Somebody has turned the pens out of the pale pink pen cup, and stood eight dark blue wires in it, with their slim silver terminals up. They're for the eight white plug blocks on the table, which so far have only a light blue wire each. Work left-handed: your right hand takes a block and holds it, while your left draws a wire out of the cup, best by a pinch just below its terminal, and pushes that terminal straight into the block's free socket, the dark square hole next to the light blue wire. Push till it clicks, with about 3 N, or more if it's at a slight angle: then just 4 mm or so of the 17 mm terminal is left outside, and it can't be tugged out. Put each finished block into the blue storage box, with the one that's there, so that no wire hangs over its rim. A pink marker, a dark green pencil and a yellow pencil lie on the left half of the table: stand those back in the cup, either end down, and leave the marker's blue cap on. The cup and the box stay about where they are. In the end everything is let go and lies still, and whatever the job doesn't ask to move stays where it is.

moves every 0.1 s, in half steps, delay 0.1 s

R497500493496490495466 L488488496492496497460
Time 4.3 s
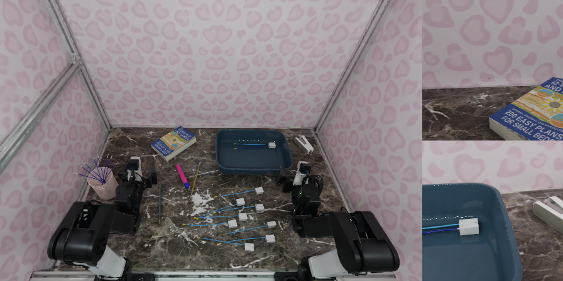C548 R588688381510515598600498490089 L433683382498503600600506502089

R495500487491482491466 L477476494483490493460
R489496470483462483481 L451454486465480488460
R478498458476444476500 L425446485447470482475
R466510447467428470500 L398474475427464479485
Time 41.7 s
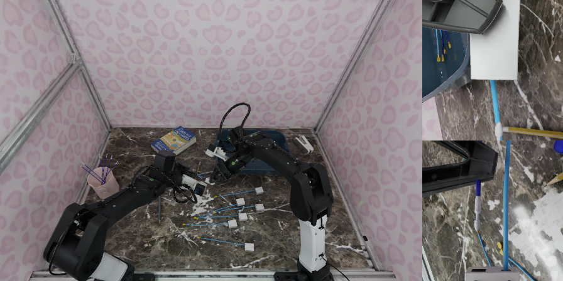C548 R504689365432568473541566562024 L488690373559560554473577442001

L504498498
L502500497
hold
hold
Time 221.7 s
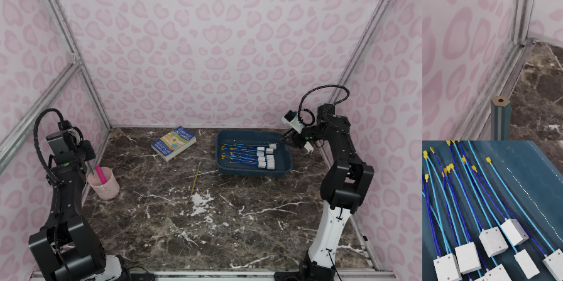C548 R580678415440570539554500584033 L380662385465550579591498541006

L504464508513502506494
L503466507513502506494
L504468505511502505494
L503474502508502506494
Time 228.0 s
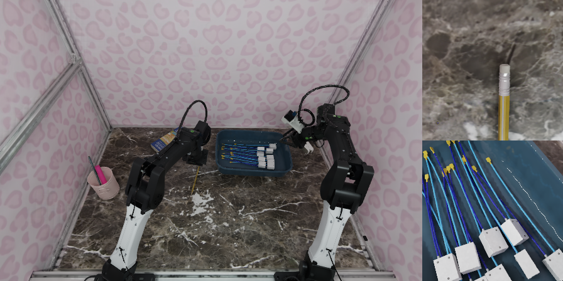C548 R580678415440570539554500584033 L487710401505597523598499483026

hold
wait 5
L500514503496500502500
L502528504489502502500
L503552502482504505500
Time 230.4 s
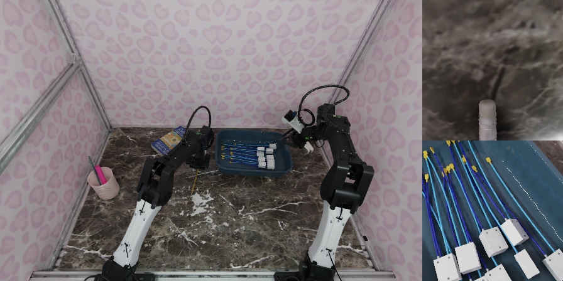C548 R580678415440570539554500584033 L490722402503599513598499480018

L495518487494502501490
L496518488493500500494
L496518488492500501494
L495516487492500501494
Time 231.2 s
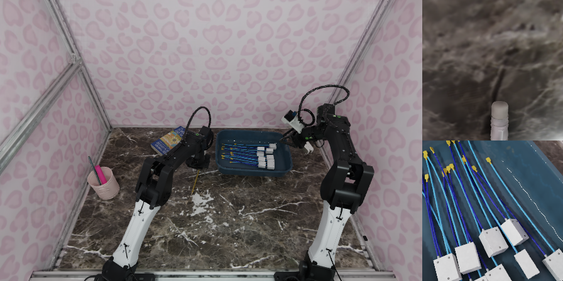C548 R580678415440570539554500584032 L489722402504599516598499480006

L418354499556474507494
L405314514573470504494
L387288526586466499494
L369284533590462500494
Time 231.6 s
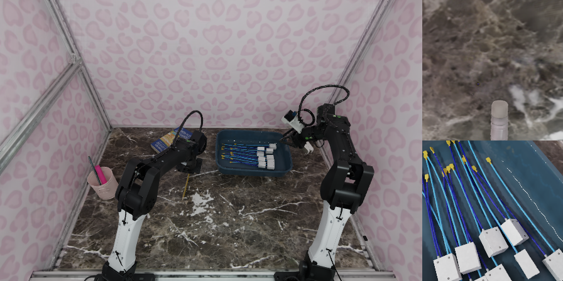C548 R580678415440570539554500584032 L477711393496596529599508487006

L357292534594460502494
L355300530593460504494
L358302525593464504494
L359296524594466505494
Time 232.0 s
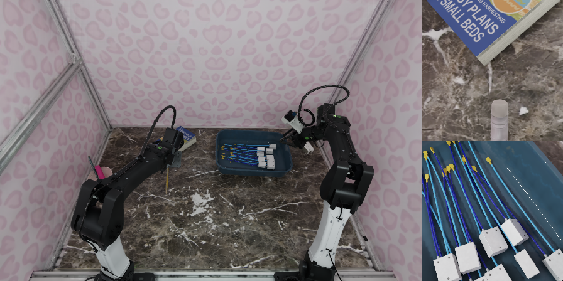C548 R580678415440570539554500584032 L455689392487580559599511508006

L357300520590470504494
L357306513587474505494
L346330505577480505494
L338348494570484505494
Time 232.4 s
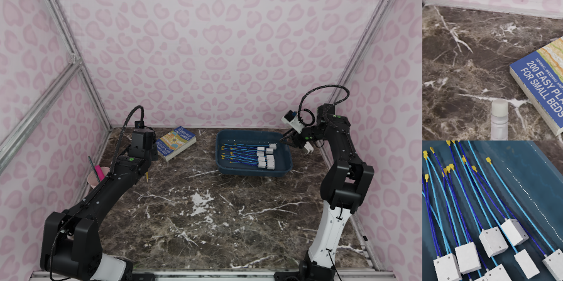C548 R580678415440570539554500584032 L432670392475556579596507526006

L334370489561490506494
L339382486558494508494
L363402487549498510494
L384416488545500512494
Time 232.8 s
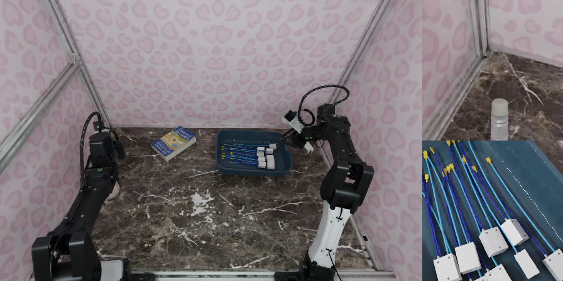C548 R580678415440570539554500584032 L401662388463540584592501539006

L437438495535504512494
L473460501526504511494
L498460506520504509494
L503450507520504509494
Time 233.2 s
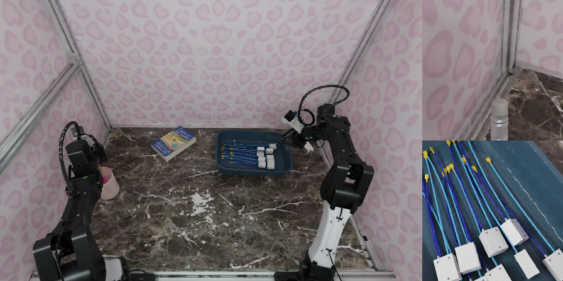C548 R580678415440570539554500584032 L389664386461534586591499542006

L500436507520502509494
L498434506520500509494
L499438504520500509494
L499438504520500509494
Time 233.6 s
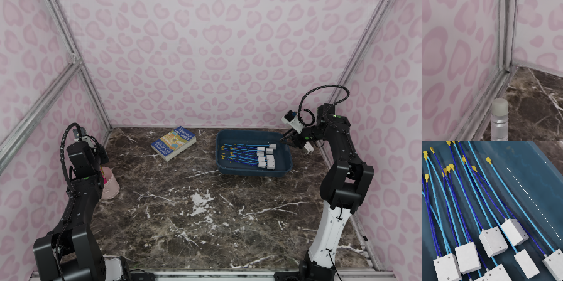C548 R580678415440570539554500584032 L389664386462533586592499540006

L498442503519500508494
L499452502514500505494
L500462500509500504494
L500472500508500503494
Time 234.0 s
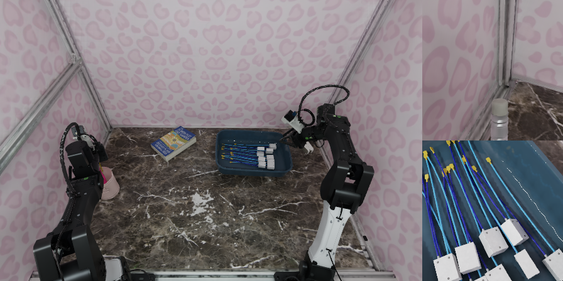C548 R580678415440570539554500584032 L389660387462528588592499540006

L500480500
L500492500
hold
hold
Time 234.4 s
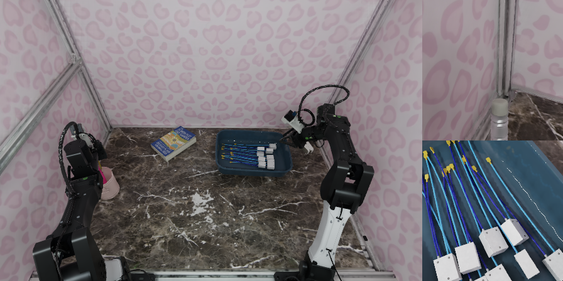C548 R580678415440570539554500584032 L389657387461524589592499540006

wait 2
L497498500506498502494
L497494500514498505494
L501528496512498504494
L505572489
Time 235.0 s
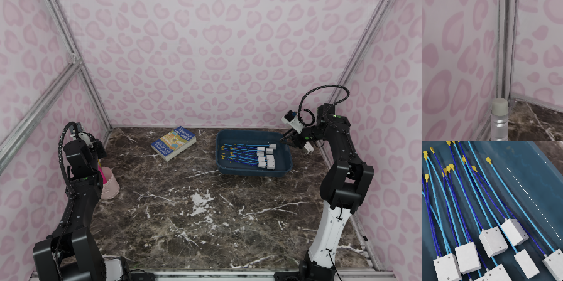C548 R580678415440570539554500584032 L389654387461519590592499540006

L510610485497498498494
L512618486494500498494
L511612491
L508608489495500497494
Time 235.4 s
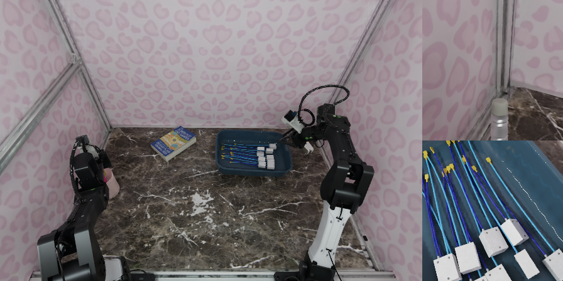C548 R580678415440570539554500584032 L390668385461520590592499540006

L508592489
L507576490
L507562490498498499494
L506554492495498497494
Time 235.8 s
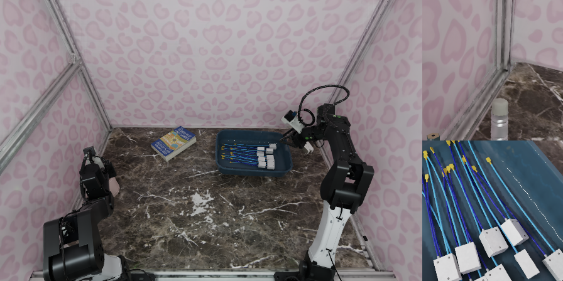C548 R580678415440570539554500584032 L391681384462522590592499539006

L506538492
L503532492495498497494
L502534490493498495494
L502538490492498497494
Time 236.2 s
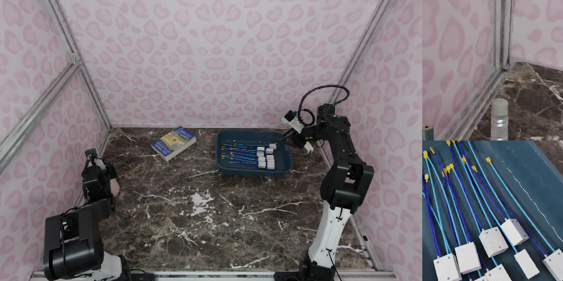C548 R580678415440570539554500584032 L392682384462521590592499539006

L502540490491498496514
L502540490491498496509
L503534492491498496506
L502520494
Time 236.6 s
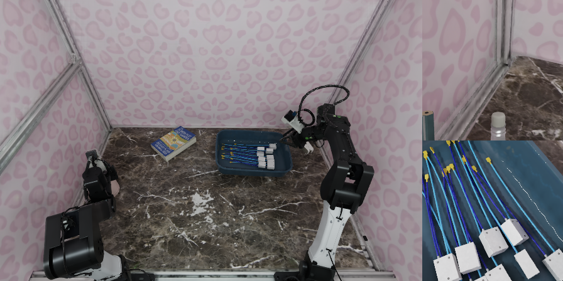C548 R580678415440570539554500584032 L392685383461523589592500540015

L502510497
L500508497
L501506498
L506494487
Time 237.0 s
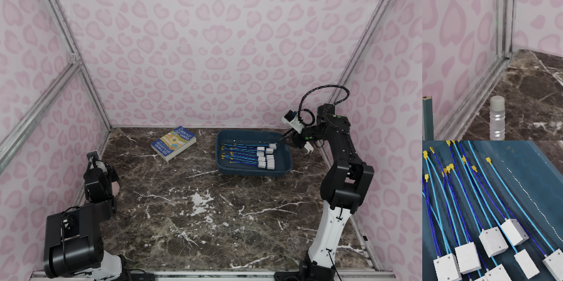C548 R580678415440570539554500584032 L392686383461524589592500540014

L512486476
L526462445487500494500
L536436420476500488500
L545428400459500479500
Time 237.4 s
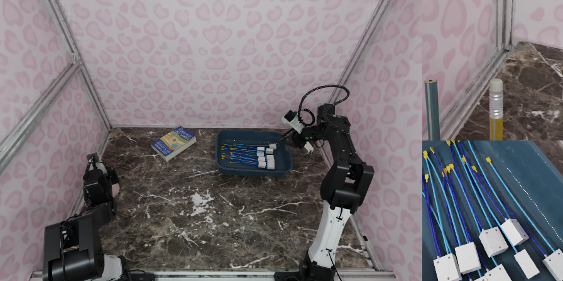C548 R580678415440570539554500584032 L395681376462528588592500540014

L545446393439500472500
L538490410433500470500
L536532418433500470500
L525560437444500476500
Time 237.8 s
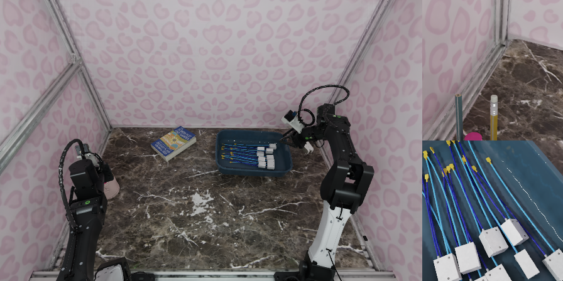C548 R580678415440570539554500584032 L400665367464542584592499540014

L518550454463500484500
L511522474481500492500
L506502487493500495500
L502488497
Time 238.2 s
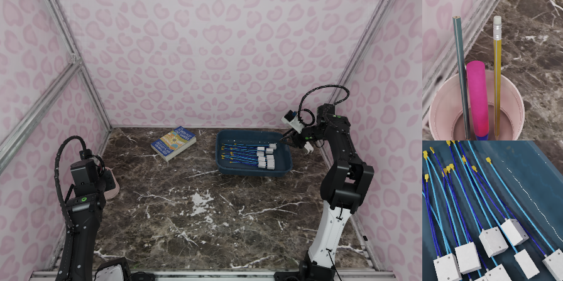C548 R580678415440570539554500584032 L402674360468561572592500540014

L503482500
L502480501
L500484503
L502490501
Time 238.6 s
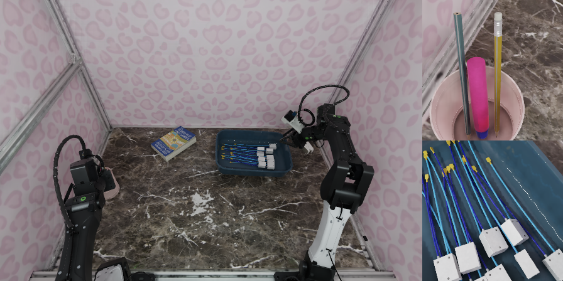C548 R580678415440570539554500584032 L402673359468561572591499541014

L500494500
L500494500
L500496500
hold
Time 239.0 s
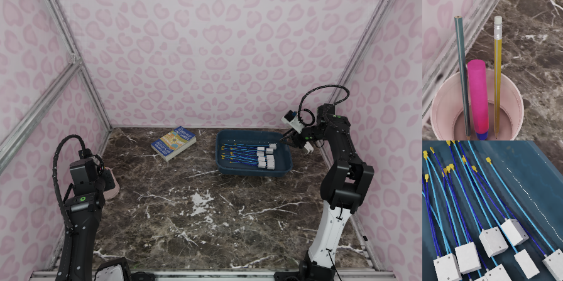C548 R580678415440570539554500584032 L402672359468561573591499541014

hold
hold
hold
hold
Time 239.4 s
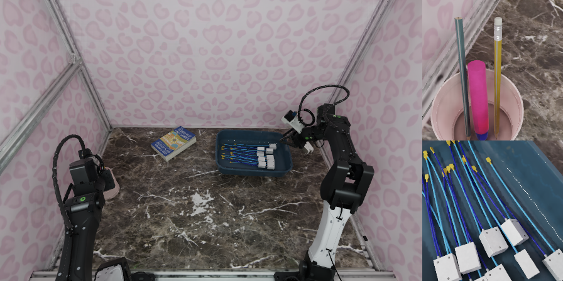C548 R580678415440570539554500584032 L402672359468561573591499541014

hold
hold
hold
hold
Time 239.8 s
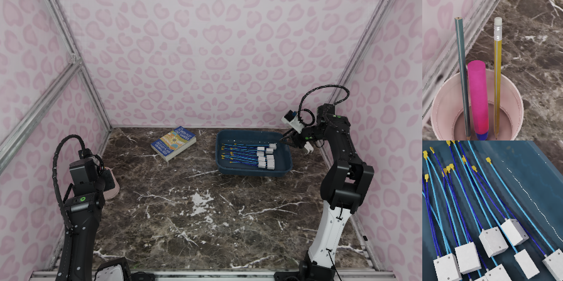C548 R580678415440570539554500584032 L402672359468561573591499541014

hold
hold
hold
hold
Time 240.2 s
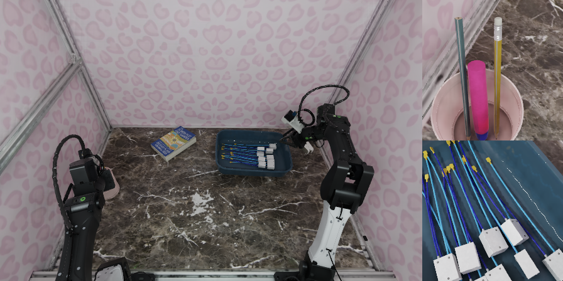C548 R580678415440570539554500584032 L402672359468561573591499541014

done
